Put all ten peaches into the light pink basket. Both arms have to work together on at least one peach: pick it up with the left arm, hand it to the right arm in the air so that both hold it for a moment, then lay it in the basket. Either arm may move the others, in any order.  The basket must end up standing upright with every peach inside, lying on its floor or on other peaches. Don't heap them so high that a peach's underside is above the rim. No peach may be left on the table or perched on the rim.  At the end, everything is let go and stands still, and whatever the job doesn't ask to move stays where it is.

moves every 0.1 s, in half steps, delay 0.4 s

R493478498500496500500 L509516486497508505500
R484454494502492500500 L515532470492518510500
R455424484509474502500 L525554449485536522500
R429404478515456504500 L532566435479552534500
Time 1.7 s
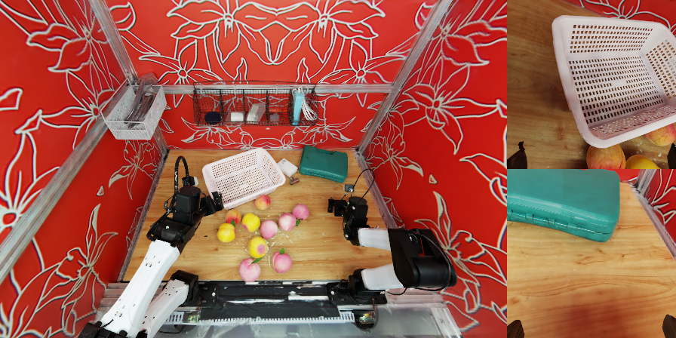C550 R603700375520546587598486485098 L456666356511556582593465511099

R390406469517434504500 L537576425473566542500
R366420456517420504500 L538584421470572544500
R347438446515412503500 L537586417470574544500
R341448438515408503500 L537586415470574544500
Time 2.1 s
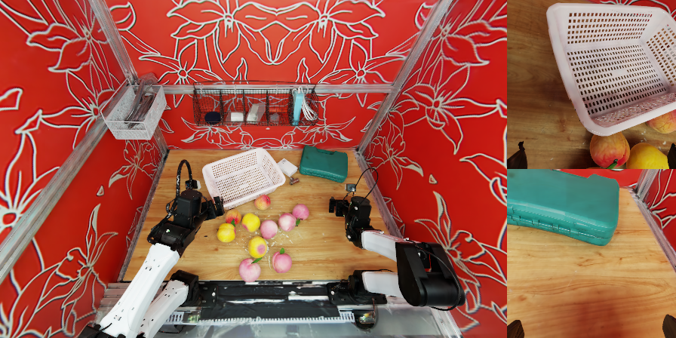C550 R601693373516543589598486489098 L458671352515560579595470504099

R335456431515406503500 L531574423474560537500
R337458428515406503500 L523564435480546528500
R338454426519408502500 L510544454486526518500
R340446426521410503500 L499528471490514511500
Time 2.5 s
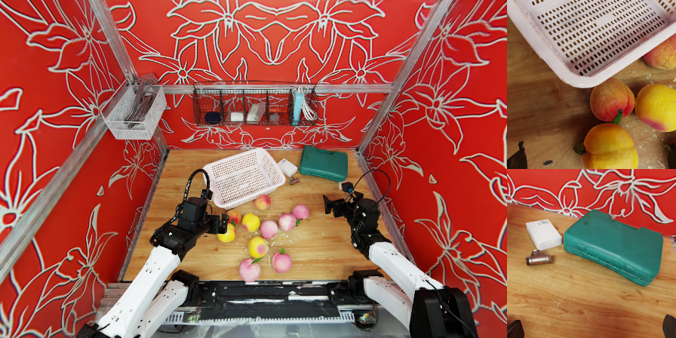C550 R583678368483531594597487522098 L464681343525573564596488476099

R354436434524420506500 L496512484496506507500
R369422445527430508500 L495510489497504505500
R399420459527452508500 L495510489497504505500
R420424466523468509500 L495508489497504505500
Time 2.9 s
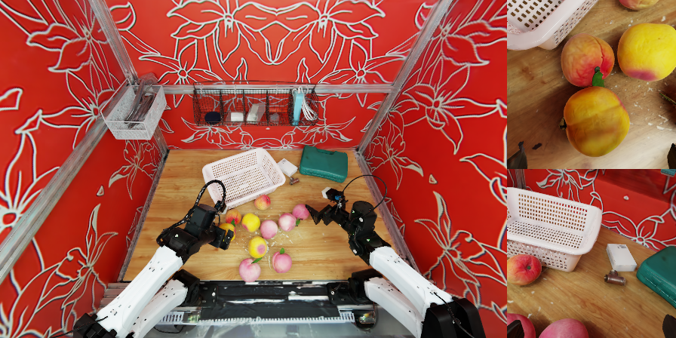C550 R559673358442525578577486562098 L469689335528581551590497456099

R452440481518484508500 L496506491
R476456494514492507500 L499504494
R491464506512500505500 L499502496
R494466508509500504500
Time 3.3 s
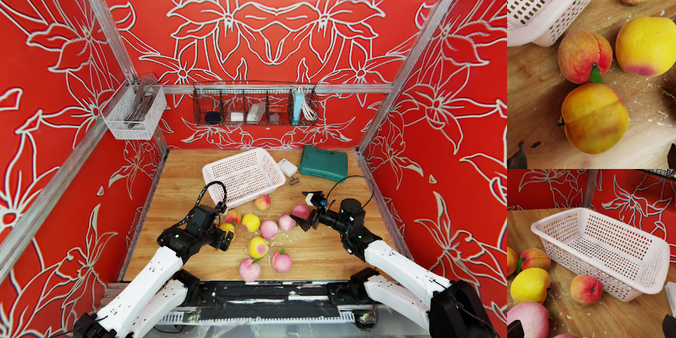C550 R540669350420521556553483583098 L469690334528582550589497455099

R493466506509500504500
R493466506509500504500
R495474503507500504500
R499484502
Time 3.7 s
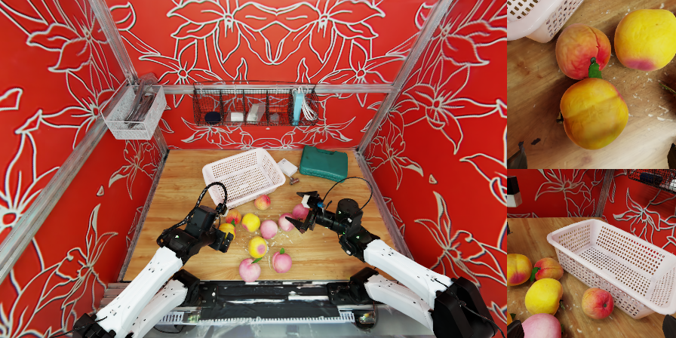C550 R536666347416518552548481585098 L468690333528582549588498453099

R500492502
R500496500
hold
hold
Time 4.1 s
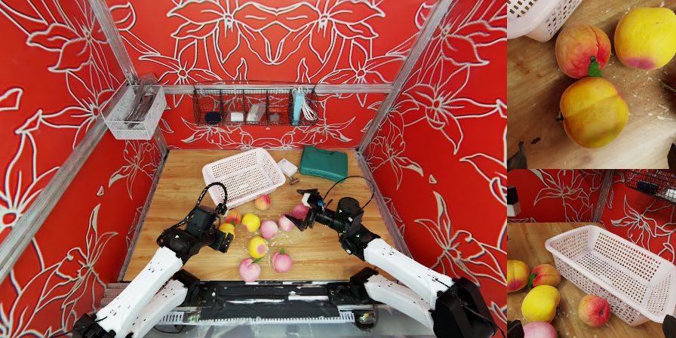C550 R535663348416516552549479585098 L468691333528583549588498453099

hold
hold
L507520511
L511542522
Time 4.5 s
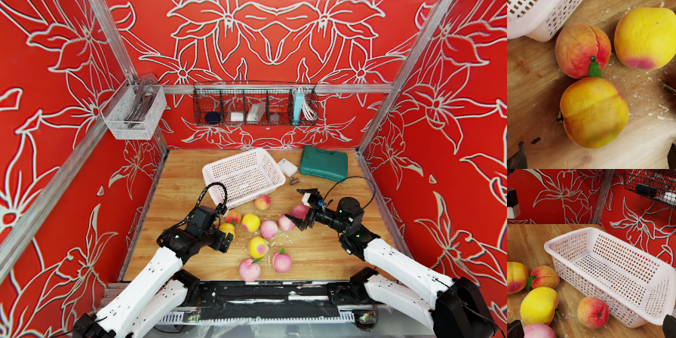C550 R535662348416515552549479585098 L468691333528583549588498453099

L518564533
L522570542
L523560544505500495500
L525546545511498493500
L525528545514498490500
L522524542512498491500
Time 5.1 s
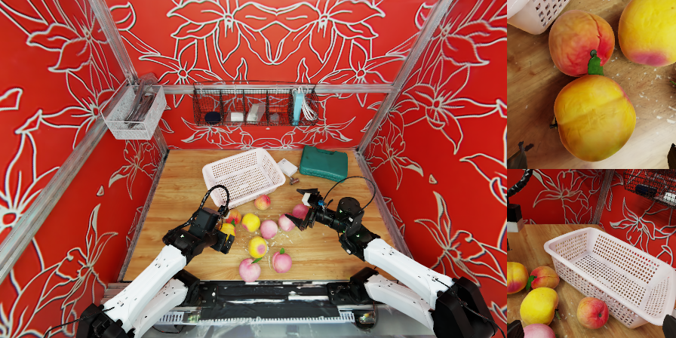C550 R535662348416515552549479585098 L469699334526585546588498453099

L516512531511498493500
L512500524509498494500
L508494517507498494500
L507494511503498495500
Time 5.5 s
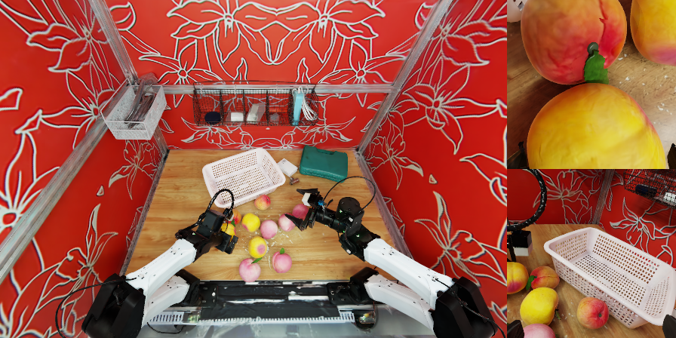C550 R535662348416515552549479585098 L471710338526585545588499453099

L504498507
L503500505
L503500505
L503498503
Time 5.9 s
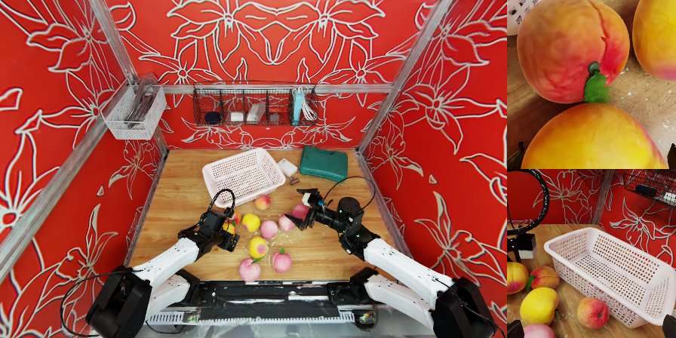C550 R535662348416515552549479585098 L472710341527583548588499453099

L502498501
hold
hold
hold
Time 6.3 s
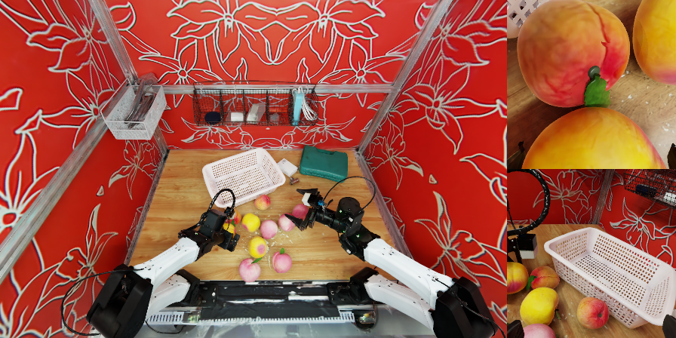C550 R535662348416515552549479585098 L473711341527583549588499453099

L500496502502502500460
L500496502502502500460
L502496501502502500460
L502494501502502500460
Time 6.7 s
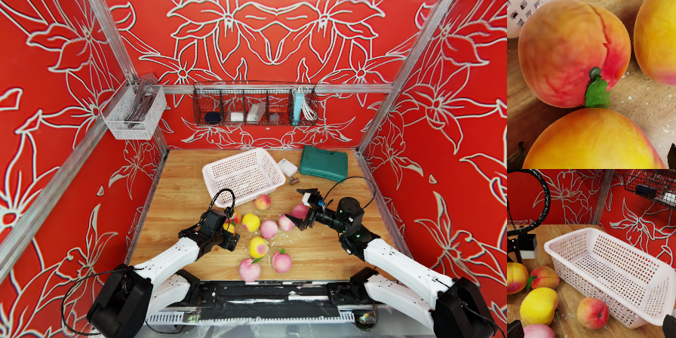C550 R535662348416514552549479585098 L473711341527583549589498454099

L507472494502502500460
L512450489500502500460
L530414497491504488490
L547394505482506476490
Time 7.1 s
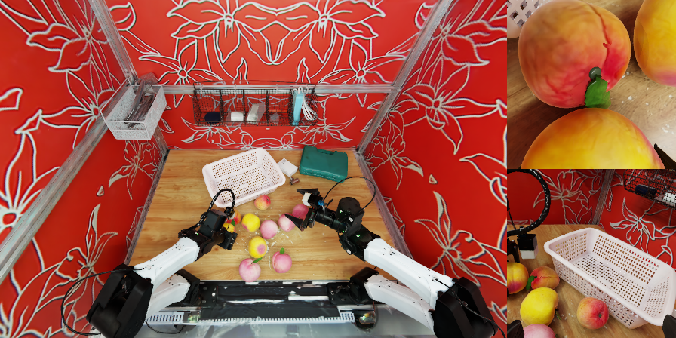C550 R535662348416514552549479585098 L473711341527583549589498454075

L563388516463512459490
L577398519448518447490
L590408523438524439490
L602410523434530432490
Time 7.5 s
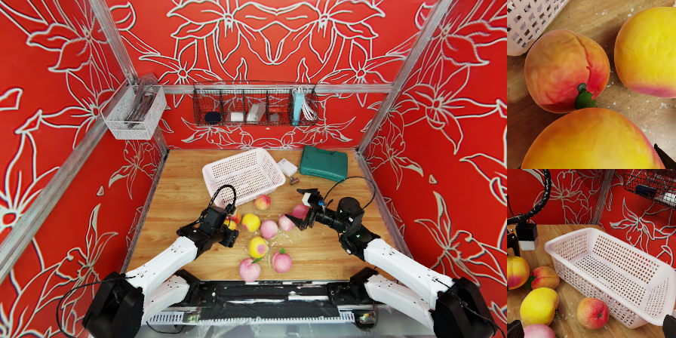C550 R535662348416514552549479585098 L476701342532581549587495451075

L614406522435532427490
L618402521434532423490
L618414513439528426490
L617426507440526432490
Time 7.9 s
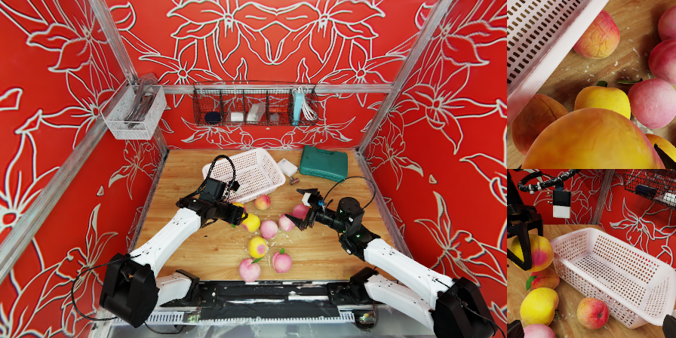C550 R535662348416514552549479585098 L487683352554578532580466450075

L599454492453518450490
L587472485464514463490
L557480480478510477490
L533484490488506484490
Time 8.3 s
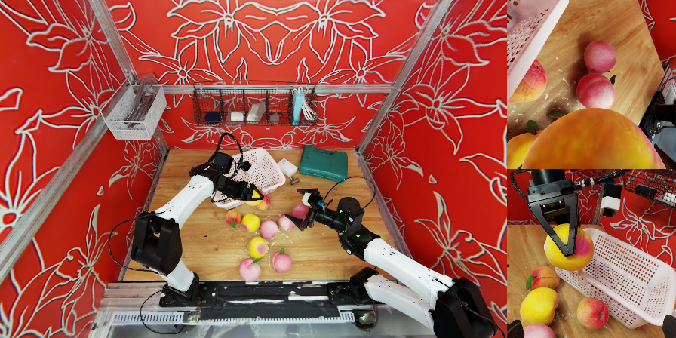C550 R535662348416514552549479585098 L505671361580560505556430455075

L516490496491502490490
L508496498492502494490
L507498494492504494490
L505500495493504496490
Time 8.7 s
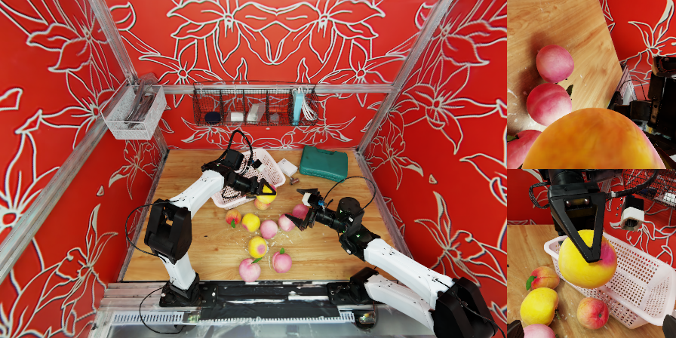C550 R535662348416514552549479585098 L517668360588547492541416464075

L505500495495502497490
L503498495
L501496498
hold
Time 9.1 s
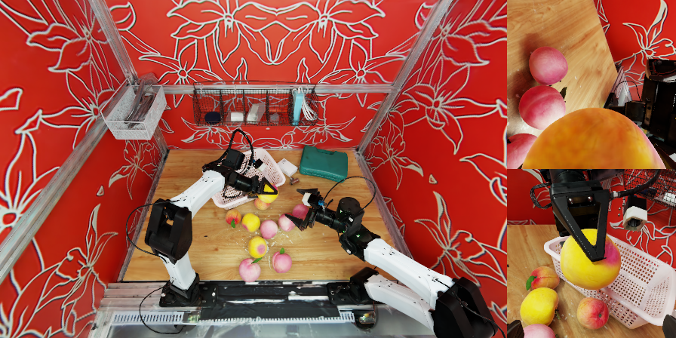C550 R535662348416514552549479585098 L518667360589544491539415465075

hold
hold
R479502513
R457506525
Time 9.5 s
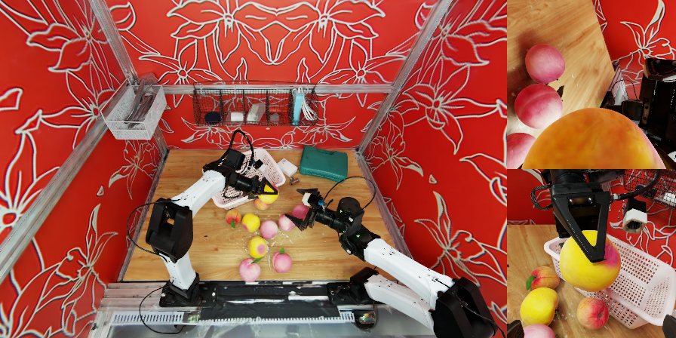C550 R535662348416514552549479585098 L518667360590543490538414467075

R434508541
R426504551
R430492552507504504500
R438486550510506506500
R449486545508506506500
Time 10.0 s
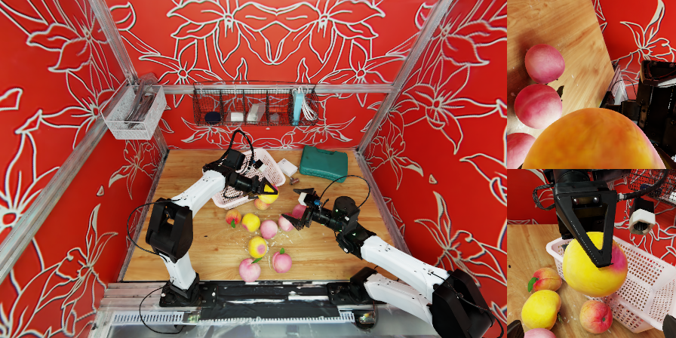C550 R531664349415516550547480586098 L518667360590543490538414467075

R456490539505504505500
R465494533505504503500
R468498528
R480500517
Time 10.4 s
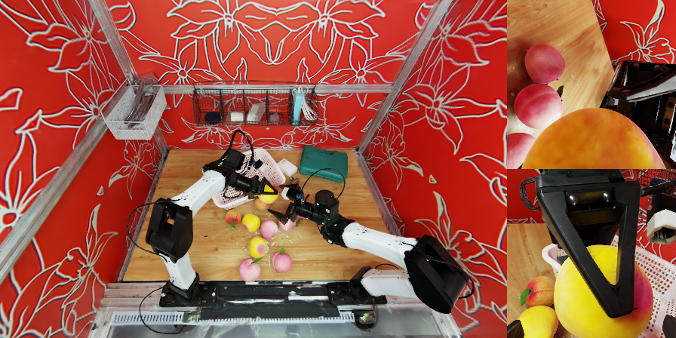C550 R519666356415517550547480586098 L518667360590543490538414467075

R489500513
R496502509
R496502507
R496502507
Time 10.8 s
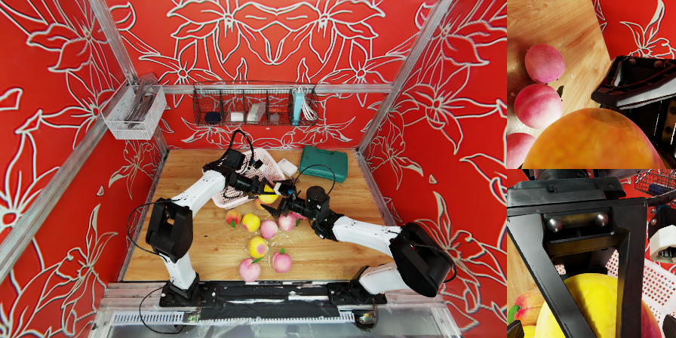C550 R513665360416516551548479585098 L518667360590543490538414467075

R496504507
R497504505
hold
hold
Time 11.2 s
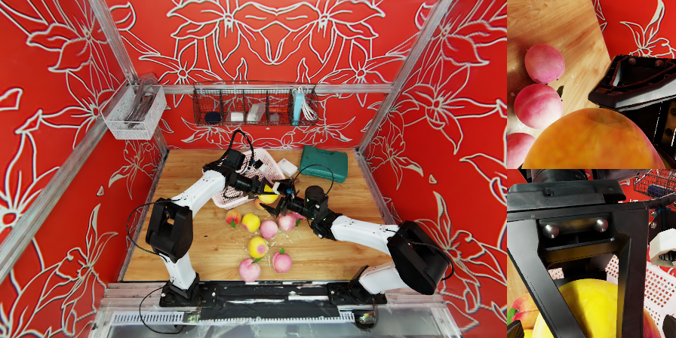C550 R513665361416515552548478585098 L518667360590543490538414467075

R500498500500500500460
R498500500500500500460
R499500502498500500460
R499500502500500500460
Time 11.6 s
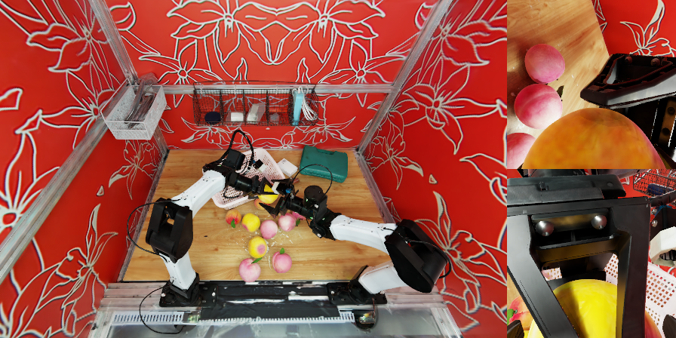C550 R512666361416515552549478585098 L518667360590543490538414467075

R499500502500500500460
R499500502500500500460
hold
hold
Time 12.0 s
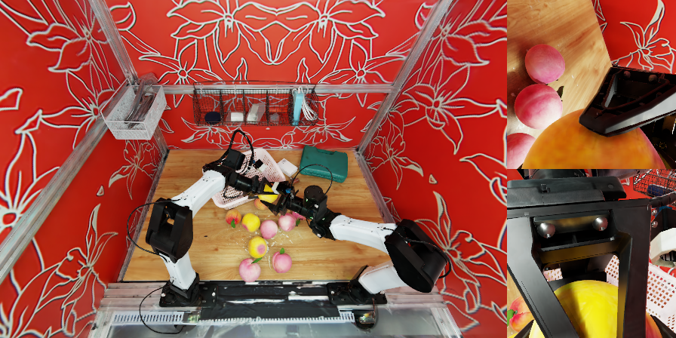C550 R512665361416515552549478585075 L518667360590543490538414467075

L500500498500502500525
L500500498500502500525
L500500498500502500522
L498500499
L476490502
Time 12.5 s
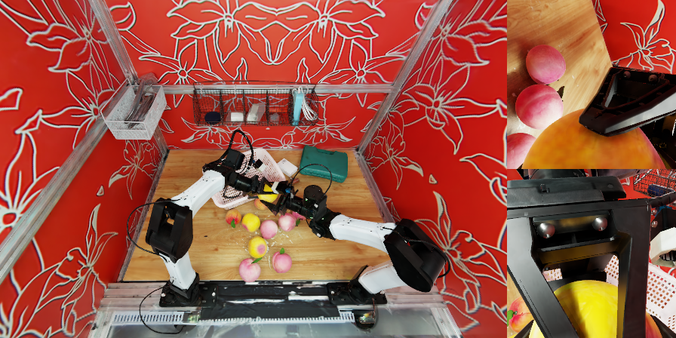C550 R512666362416515552548478585075 L518667360590543490538414467076

L456480505
L421464505
L393456501
R496502515498502500490 L389484451507504519500
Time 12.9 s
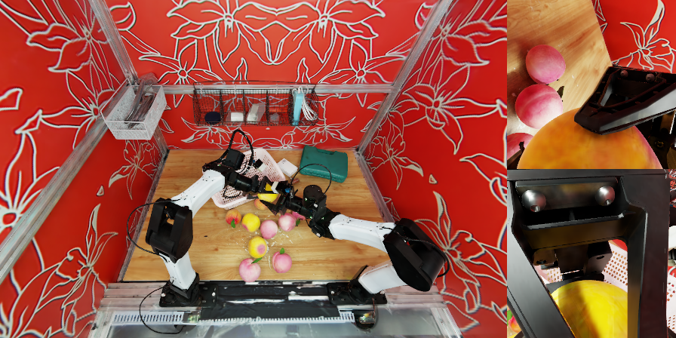C550 R512666362416515552549478585075 L518667360590543490538414467098

R492502535498504499490 L399518397513506538500
R482508570488516493490 L429562353523508560500
R476514596481528488490 L452586343532506573500
R474534630469544481490 L480616365538502581500
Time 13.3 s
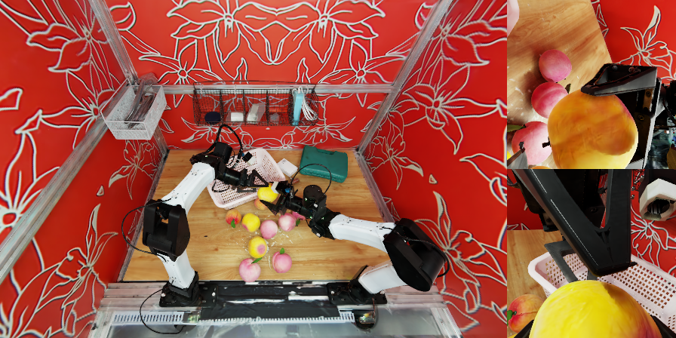C550 R512666362416515552549478585075 L506660364589545495540416463098

R476558646457554473490 L495638396541496583500
R479592653449562469490 L506640439542486578500
R485616650444566464490 L511632470542478572500
R491638634442566463490 L511602502537472553500
